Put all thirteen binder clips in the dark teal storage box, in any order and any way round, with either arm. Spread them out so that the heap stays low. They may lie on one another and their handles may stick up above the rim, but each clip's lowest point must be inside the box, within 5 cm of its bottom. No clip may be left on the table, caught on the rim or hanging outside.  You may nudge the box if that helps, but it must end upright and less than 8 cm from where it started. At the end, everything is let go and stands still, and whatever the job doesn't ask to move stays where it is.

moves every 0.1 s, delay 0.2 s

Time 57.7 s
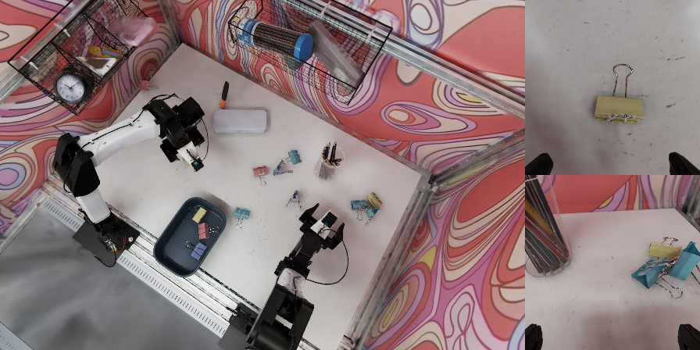C573 R555742290560533573578499437094 L435741345502600499419501442078

L494496500
L495497500
L496498500
L498499500
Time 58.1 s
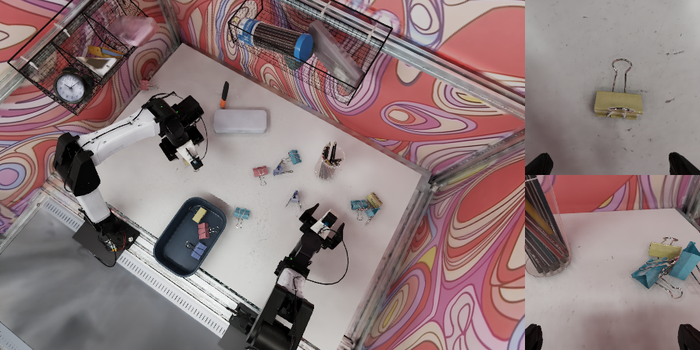C573 R555742290560533573578499437094 L434741346501600499418500442078

hold
hold
hold
L501512499
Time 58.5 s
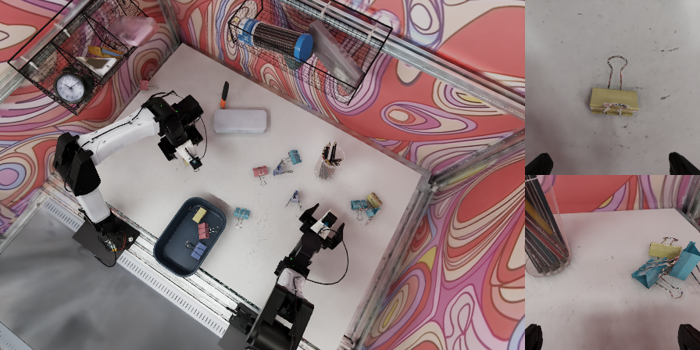C573 R555742290560533573578499437094 L433740346500600498419499442078

L500525498
L500524498
L501528498
L504525501
L504526501
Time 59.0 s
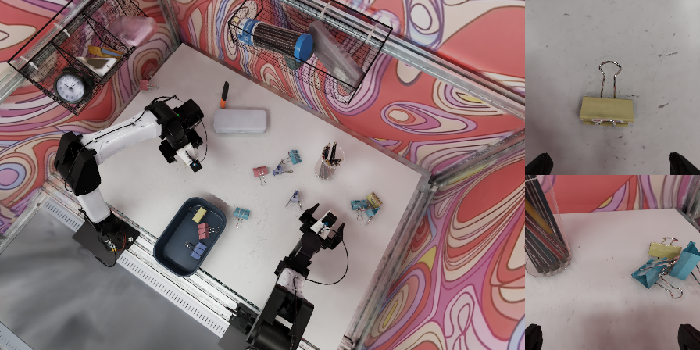C573 R555742290560533573578499437094 L432745345498600497419497442078

L504520500
L504517501
L504515500
L503516499
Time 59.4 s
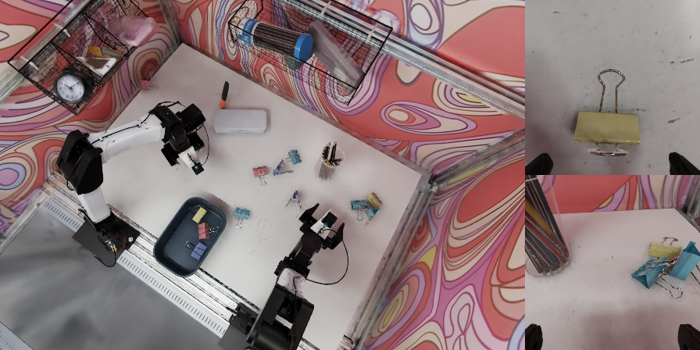C573 R555742290560533573578499437094 L432751345499600497419497442078

L502516499
L502515499
L502515499
L502515498
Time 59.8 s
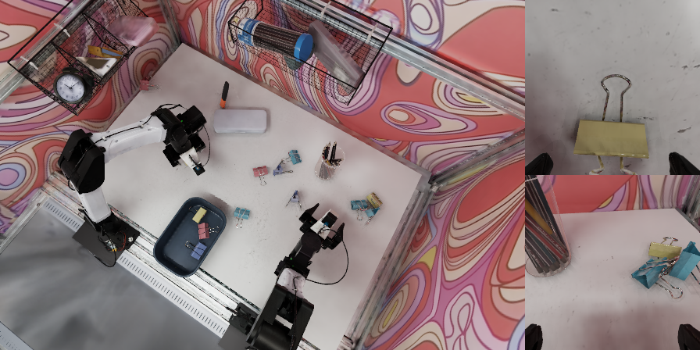C573 R555742290560533573578499437094 L433754345499600498419498442078

L501513498
L501509498
L501506498
L501506497
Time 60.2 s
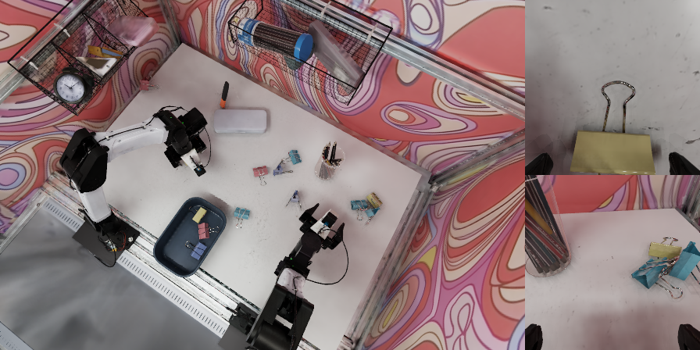C573 R555742290560533573578499437094 L433757345500600498419498442078

L500505497
L500506497
L500504498
L501502499
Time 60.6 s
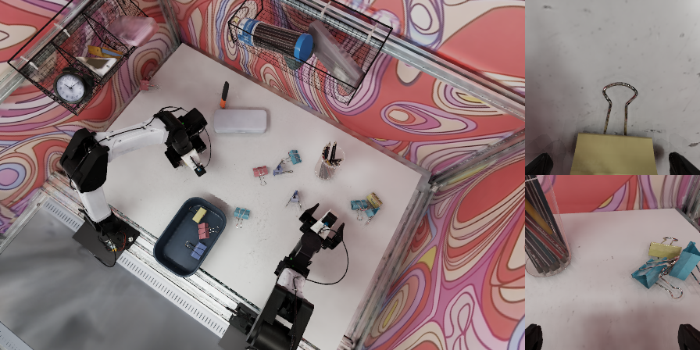C573 R555742290560533573578499437094 L433758345500600498418499442079

hold
L500500500500499500460
L500500500500499500460
L500499499500499500460
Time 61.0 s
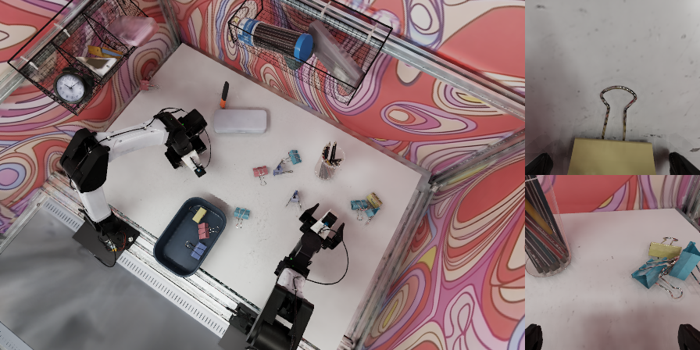C573 R555742290560533573578499437094 L433759345500600498418499442070

L500500499500499500460
L500500499500500500460
L500499499500500500460
hold
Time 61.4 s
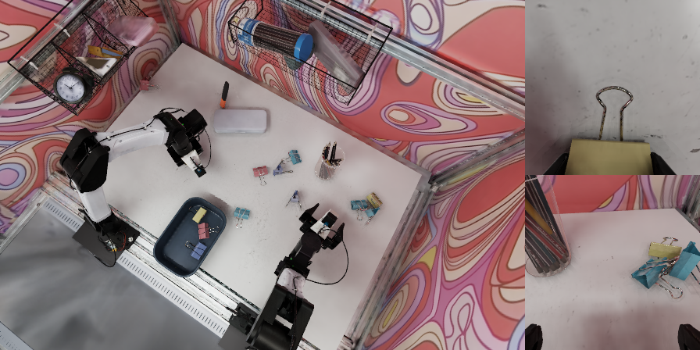C573 R555742290560533573578499437094 L433759345500600498419499441050

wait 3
L500482499
L500465498500499500490
L499451491500497500490
L501441486501495498490
L498445475501494498490
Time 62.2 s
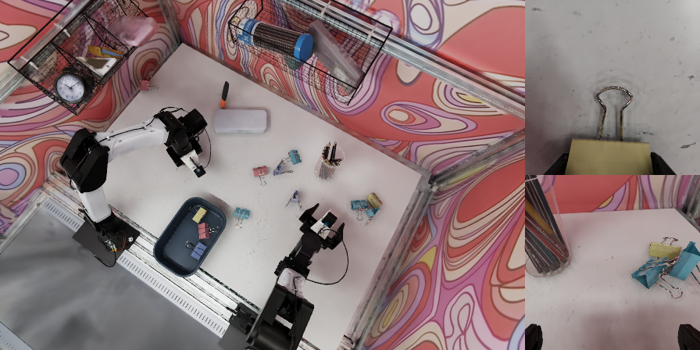C573 R555742290560533573578499437094 L432756344498600497419497441050

L495455467500493500490
L494468461499492501490
L493477458499492501490
L491484456499491501490
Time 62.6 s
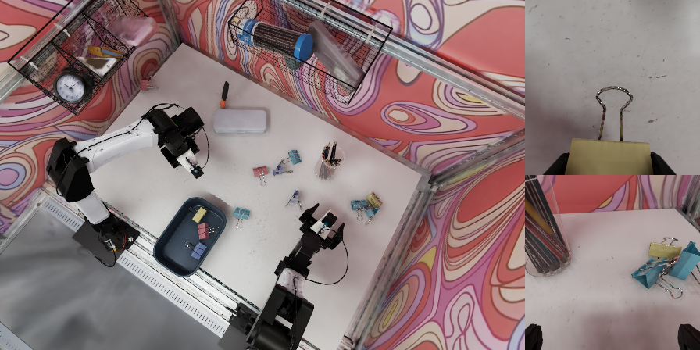C573 R555742290560533573578499437094 L433742337501600499422500438050

L491485457499490500490
L494485458500490500490
L496485459500490499490
L497486459500490499490
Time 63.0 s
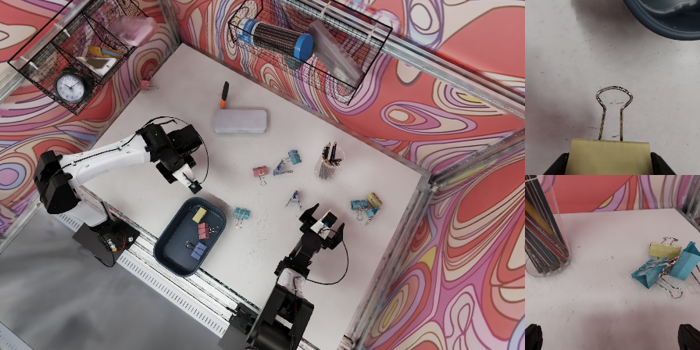C573 R555742290560533573578499437094 L432738323499600498425498434050

L496487460500489499490
L497486460500489500490
L498486460500489500490
L499486460500489500490
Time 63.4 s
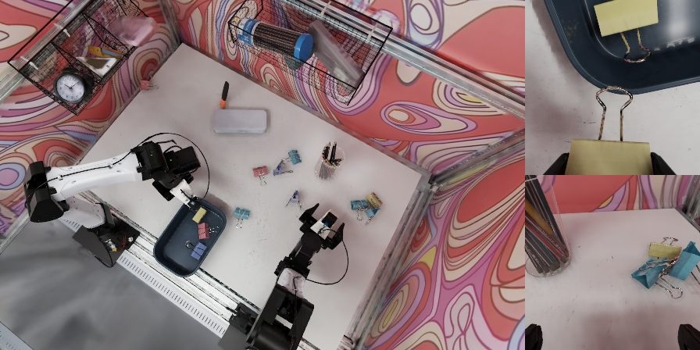C573 R555742290560533573578499437094 L432735309500600499429499430050

L498486460500488499490
L498488460500488499490
L499490460500488499490
L499499463500488499490
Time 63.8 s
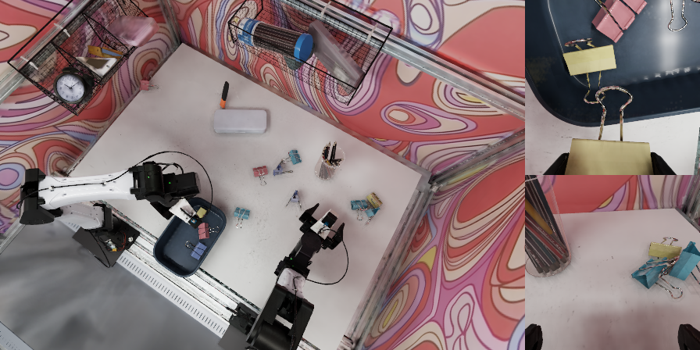C573 R555742290560533573578499437094 L433732295500600499433499426050

L500507466500488499490
L501520478501487499490
L505528488501488497490
L508532497501490496490
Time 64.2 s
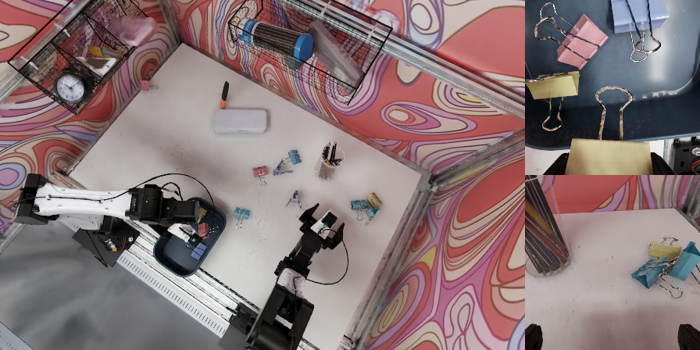C573 R555742290560533573578499437094 L432734282497600499438497421050

L511530500501493495490
L514526501500496494490
L514516501500497494490
L513512501500498494490
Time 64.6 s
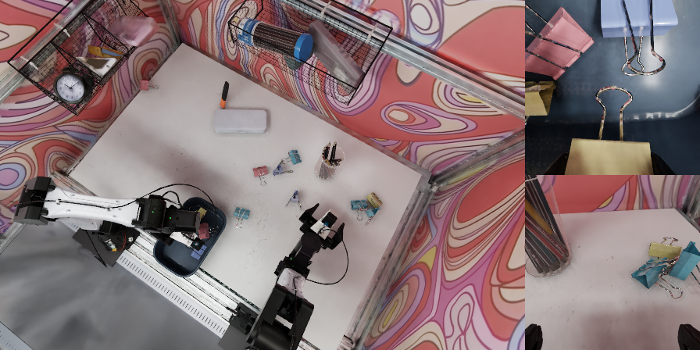C573 R555742290560533573578499437094 L430745279495600499445497416050

L512510501500499495490
L510512502500499496490
L509511502
L508510502
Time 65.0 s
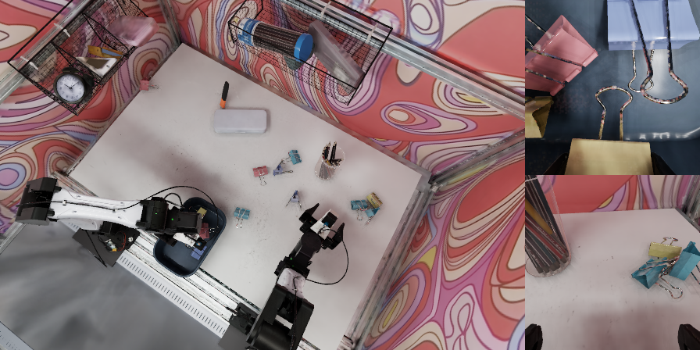C573 R555742290560533573578499437094 L431750279498600499446498416050

L508509501
L508509501
L507508501
L507505501
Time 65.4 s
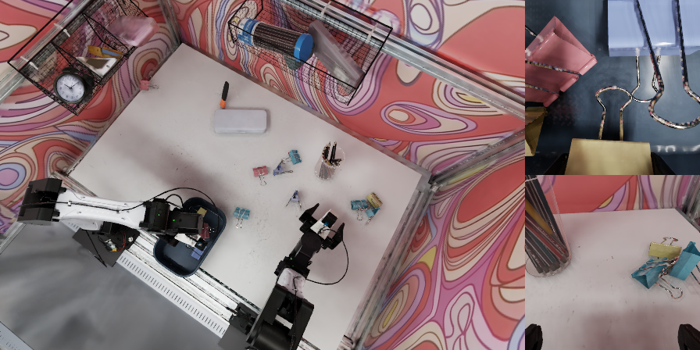C573 R555742290560533573578499437094 L431753279499600499446498416050

L507502501
L507501501
L506500502
L505500502
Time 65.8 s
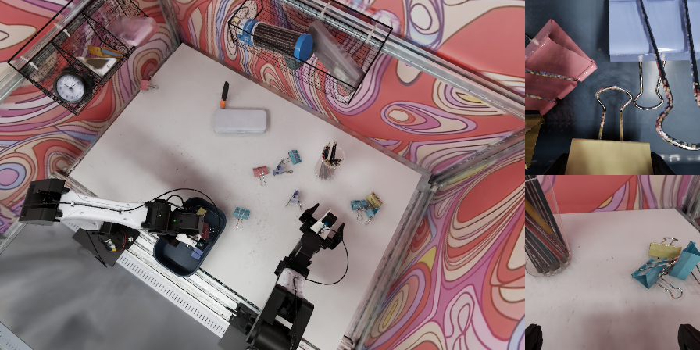C573 R555742290560533573578499437094 L432754279499600499446499416050

L505500502
L504500501501500499514
L504500501501500499513
L503499501501500499511
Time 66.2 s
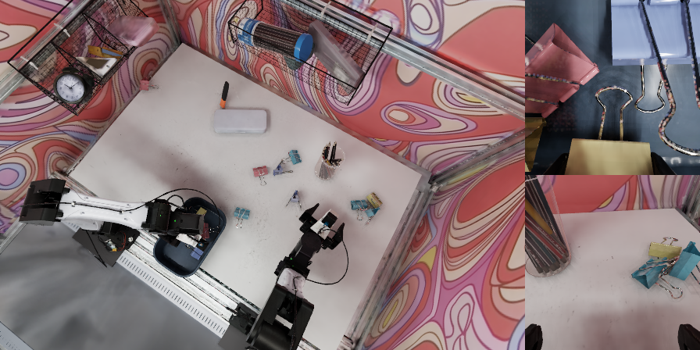C573 R555742290560533573578499437094 L432755279500600499446499416050

L503499501
L502498500
L502498500
L502498500
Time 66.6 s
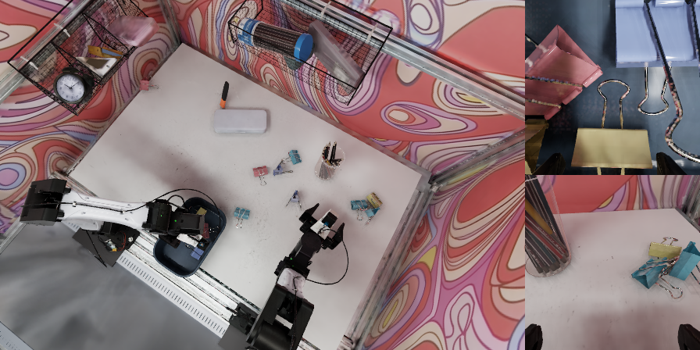C573 R555742290560533573578499437094 L433755279500600500446500416061

L502498500
L502499500
hold
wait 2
L499482501
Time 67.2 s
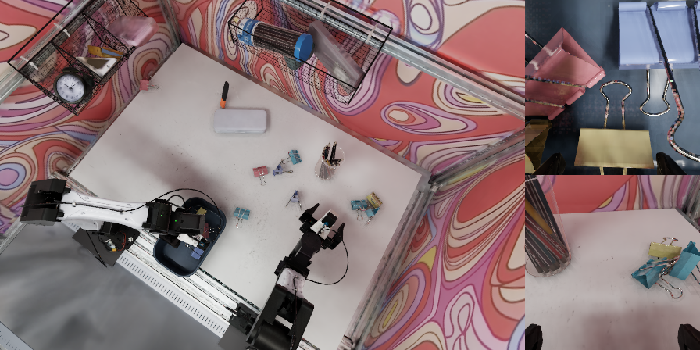C573 R555742290560533573578499437094 L433755279501600500446500416061

L499465501
L496454509500500500490
L490452517500500501490
L481463529503494501495
L476473535507490501500
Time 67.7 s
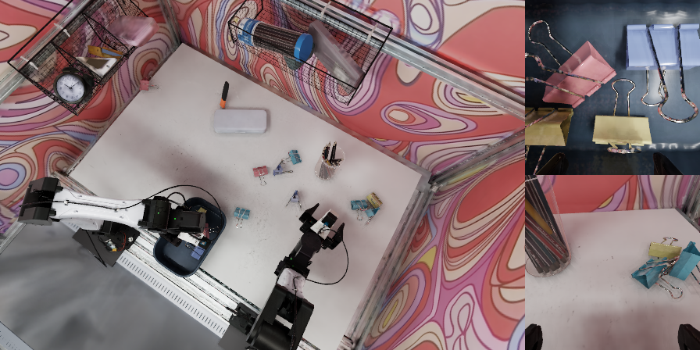C573 R555742290560533573578499437094 L436745280504600500447502415055

L475484539511486499500
L478490542513484497500
L479496544514481496500
L479500545514479496500
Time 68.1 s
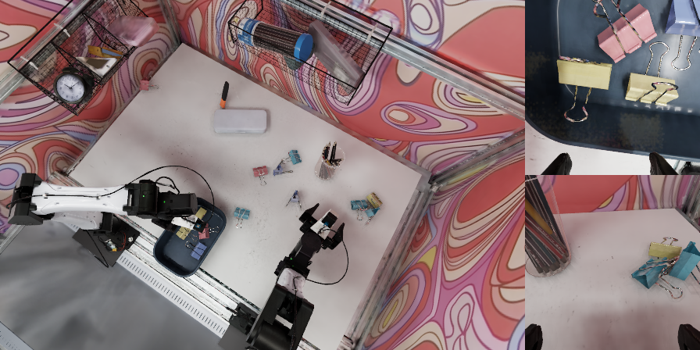C573 R555742290560533573578499437094 L433736291506600506458509410052

L483501546514479495500
L486500546515479493500
L487500547515479492500
L488499546516479492500
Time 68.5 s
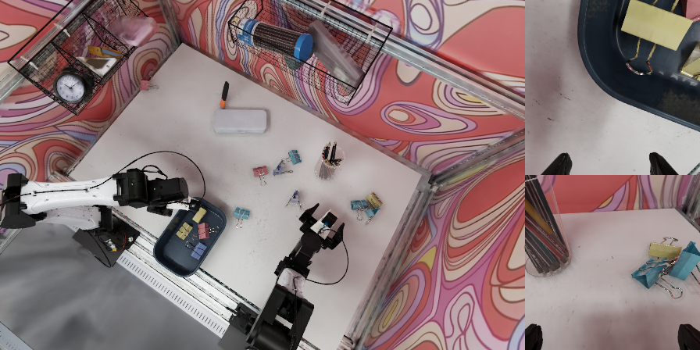C573 R555742290560533573578499437094 L426736305506598520478521405052

L489498547516479491500
L490498547516479491500
L490498548516478491500
L490497548517478491500
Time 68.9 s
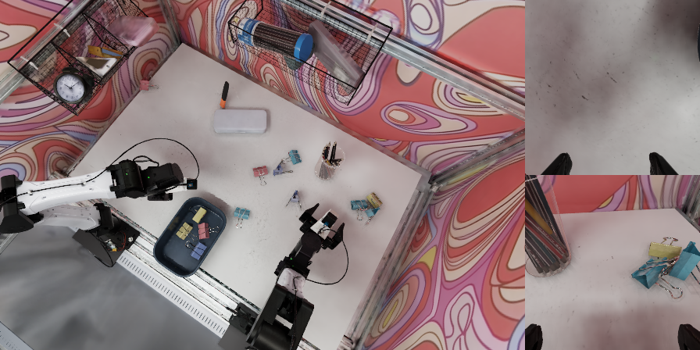C573 R555742290560533573578499437094 L422736318505594535501535406052

L490497548517479491500
L490498548517479491500
L490499548517478491500
L491499548517478492500
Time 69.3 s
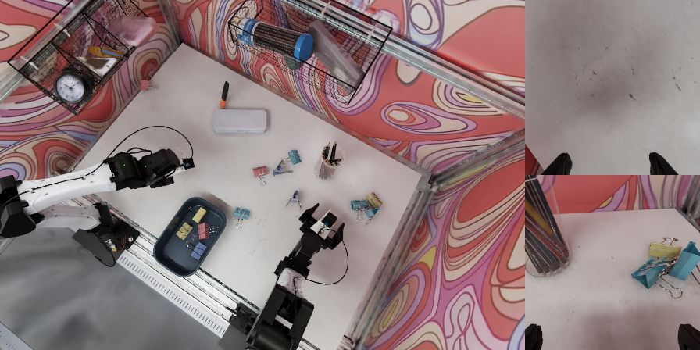C573 R555742290560533573578499437094 L419736332502587549524547415052

L491500548517478492500
L491499549517478492500
L490499549518478492500
L490498548518478492500
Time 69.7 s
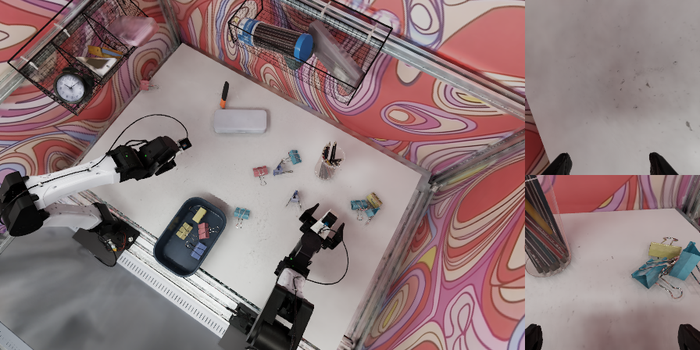C573 R555742290560533573578499437094 L416736346496580560544555429052

L490497549518477491500
L490495549519477491500
L491492551519477490500
L493487552521477489500
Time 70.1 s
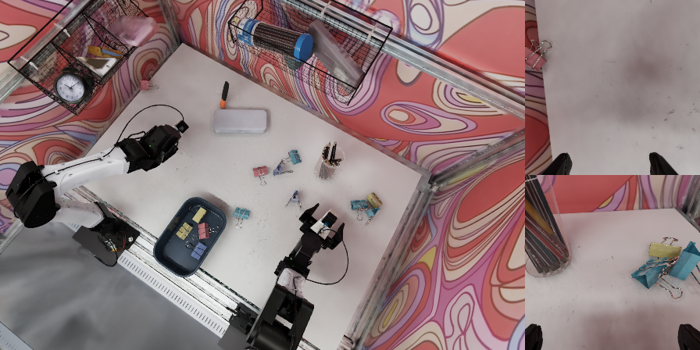C573 R555742290560533573578499437094 L412739360485572568560561448052

L493486553521477489500
L492487551521476490500
L491489550521476490500
L490489549521476491500
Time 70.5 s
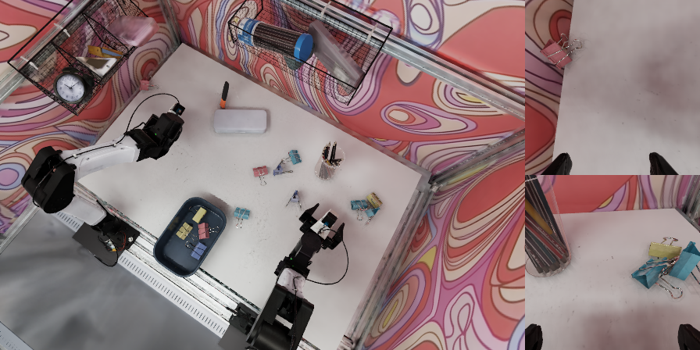C573 R555742290560533573578499437094 L409739374474563573573562472052

L488490548520476491500
L487490547520476491500
L485491546520476491500
L483494544520475492500
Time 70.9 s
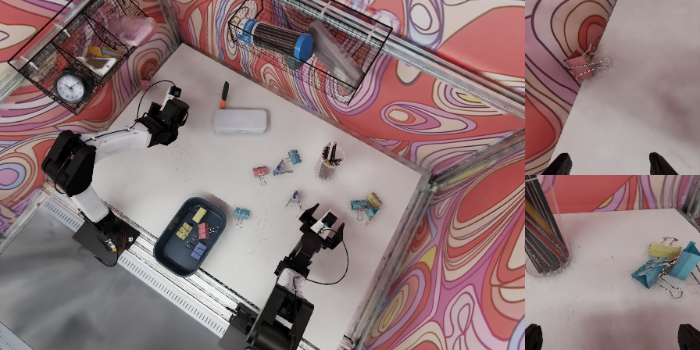C573 R555742290560533573578499437094 L407739389462554575580559498052

L485494529515482494500
L483497524514483495500
L482498520512484496500
L483500523512484496500
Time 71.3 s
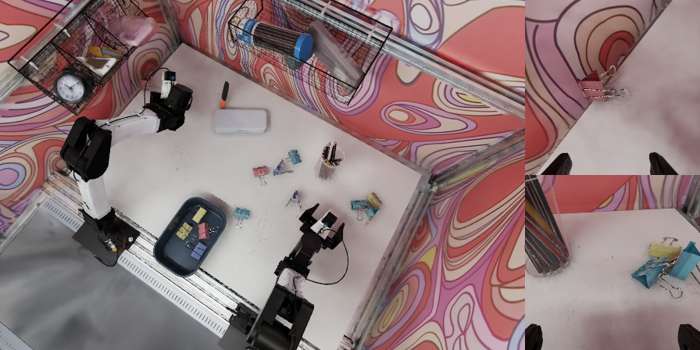C573 R555742290560533573578499437094 L404740402450547573582552523052

L485500515509488497500
L484501509507489499500
L485501507507490499500
L486502508506491499500
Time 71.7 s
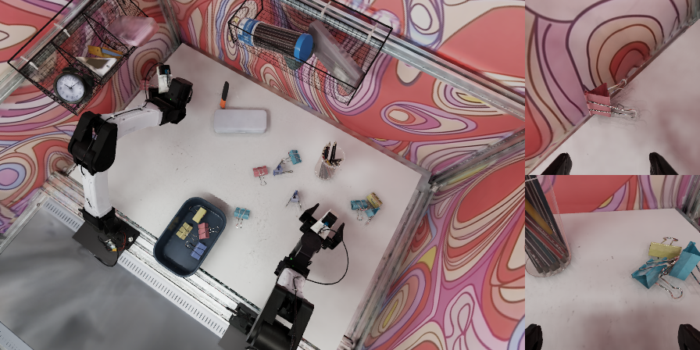C573 R555742290560533573578499437094 L401740408444543571581545537052

L485504507505491500500
L486503506505492500500
L488502506505493500500
L488502505505493501500
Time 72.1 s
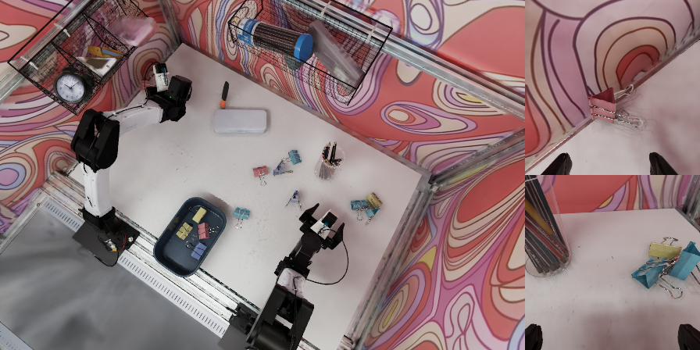C573 R555742290560533573578499437094 L398741410440541569579542544052

L488501506505493500500
L490500505504494501500
L492499503503495501500
L494498500502496502500
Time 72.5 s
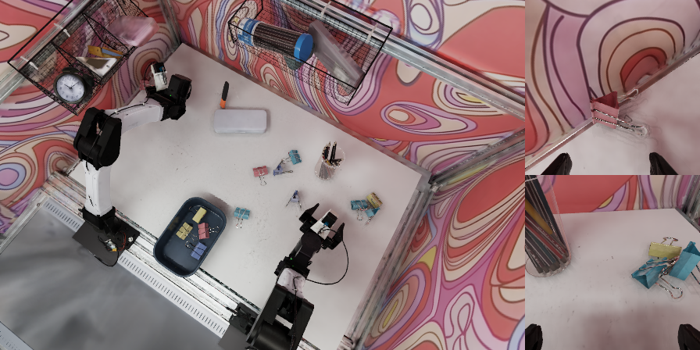C573 R555742290560533573578499437094 L396743412437540567578540549052

L494499499501497502500
L494500499501497502500
L494500499501498502500
L495501499
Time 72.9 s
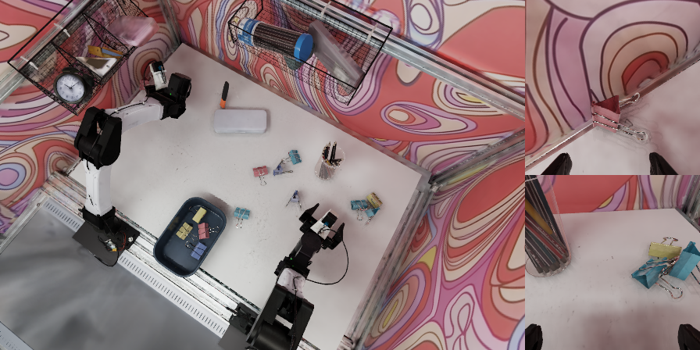C573 R555742290560533573578499437094 L396742413437539566577538551052

L496501499
L498501499
L499502499
L499503499
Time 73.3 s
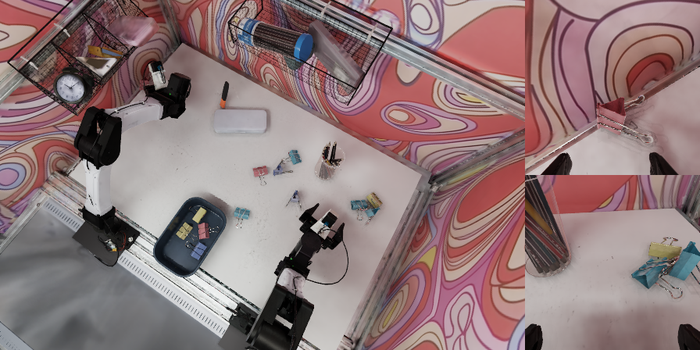C573 R555742290560533573578499437094 L395742413435538566576539553052

L499503499
L499503499
hold
hold
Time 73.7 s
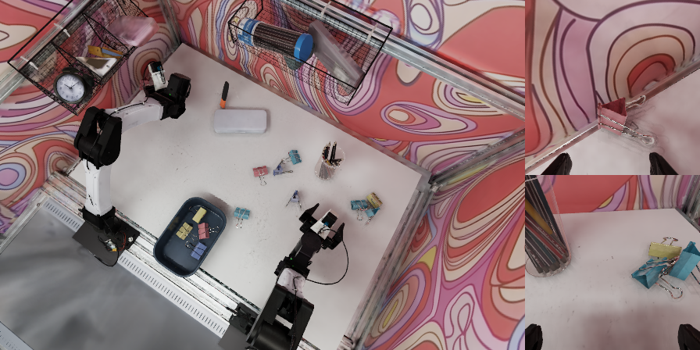C573 R555742290560533573578499437094 L394742412435538566576538553052

hold
L494506507499499500500
L488512515
L483514520500498500500
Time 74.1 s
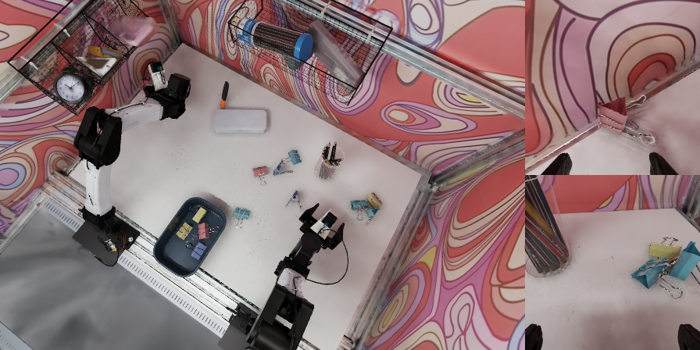C573 R555742290560533573578499437094 L394742412435538566575539553052

L485508522
L492500522504501498500
L501493518505502497500
L503493517504503497500
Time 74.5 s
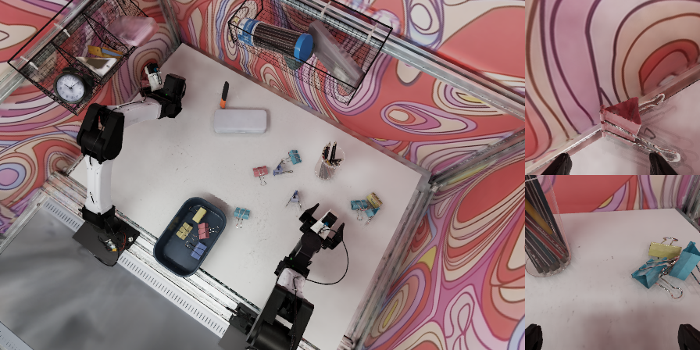C573 R555742290560533573578499437094 L386749415431538561572543555052

L503495516503502497500
L501496516503502497500
L499497515503502497500
L500497514502502497500
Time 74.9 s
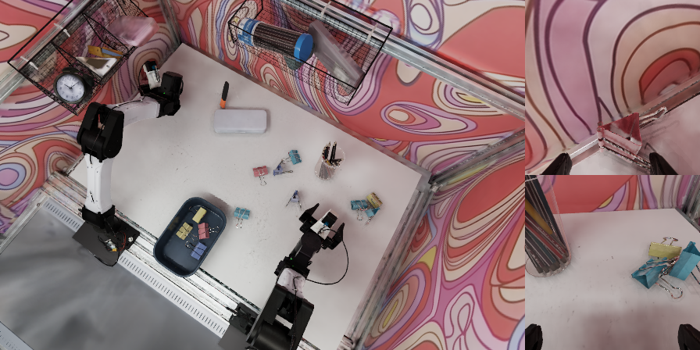C573 R555742290560533573578499437094 L385749418431536562572542555052

L500498514502502497500
L501498514502502497500
L503498511502503497500
L504497509502503497500
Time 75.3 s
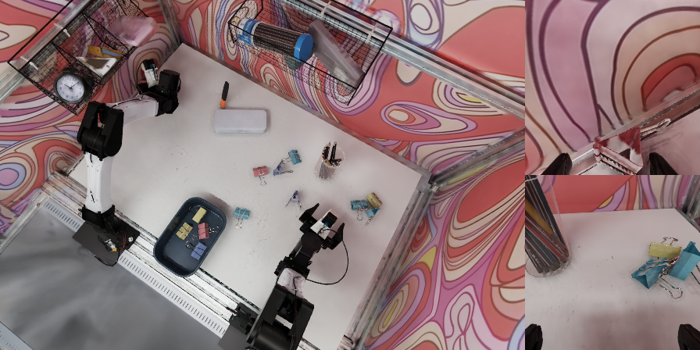C573 R555742290560533573578499437094 L383750421431536562572541556052

L505496508501502497500
L506497507501502497500
L505497506501502497500
L505497506501502498500
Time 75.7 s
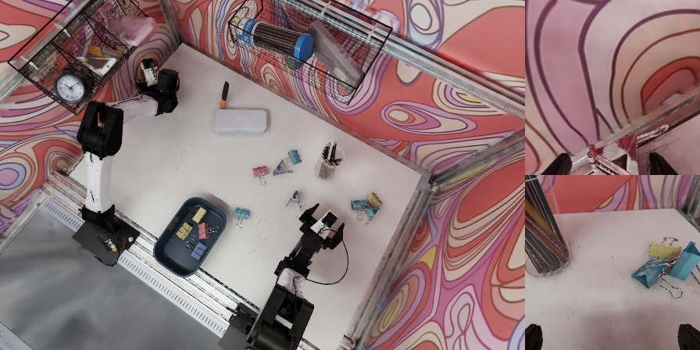C573 R555742290560533573578499437094 L382750422431536563572541556052

L504497505
L503497504
L502498502500501499460
L501500500500500500460
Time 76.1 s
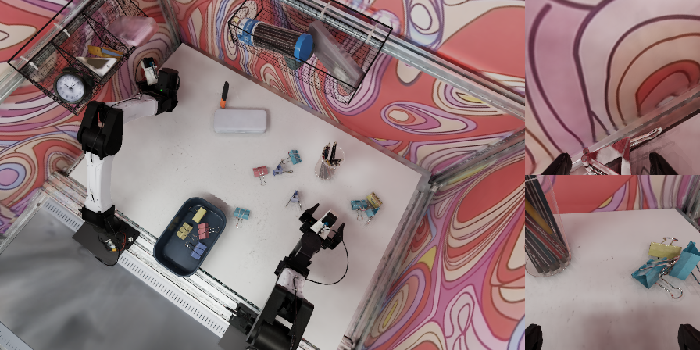C573 R555742290560533573578499437094 L383750423432537564573539555052

L501500500500500500466
L500500499500500500471
L500500499500500500471
L500500499500500500471
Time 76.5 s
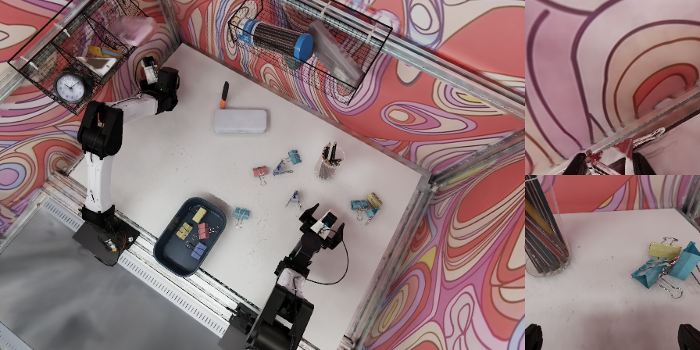C573 R555742290560533573578499437094 L384749423433537564574539555030

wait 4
L510484489
L520468478499501500490
L524458463493505498490
L529449452491508497490
L523454449490509495490
L516467450490508495490
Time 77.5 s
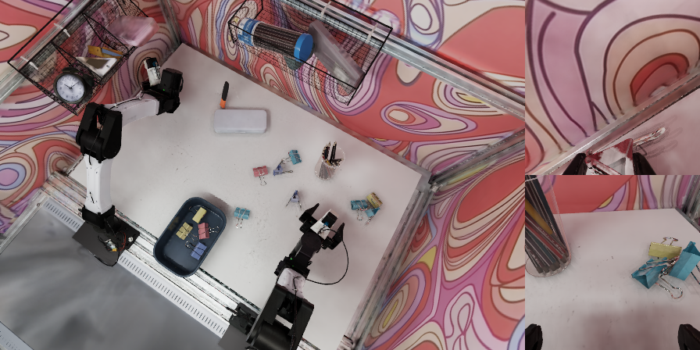C573 R555742290560533573578499437094 L389745417435541564576542550030

L510484452488508496490
L509493451487508497490
L510493450487508496490
L511489452489508496490
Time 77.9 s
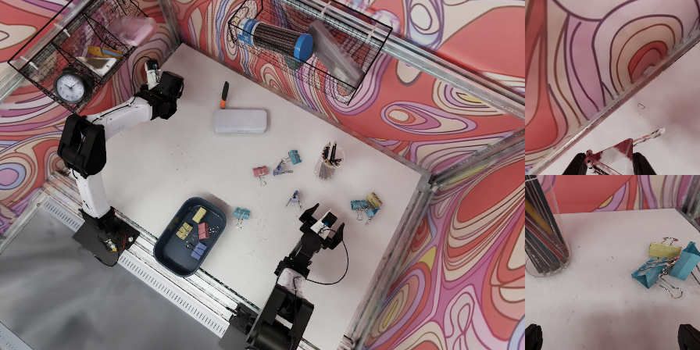C573 R555742290560533573578499437094 L395735404444550566582543538030

L511487452490508495490
L510489451490508495490
L509491451490507496490
L508492450489507496490
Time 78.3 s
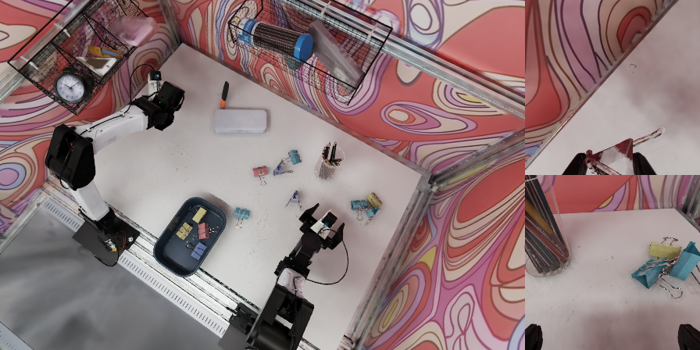C573 R555742290560533573578499437094 L400733390452559564586544524030

L508492450489508496490
L507493450489507496490
L507493449489507496490
L507493449488507496490
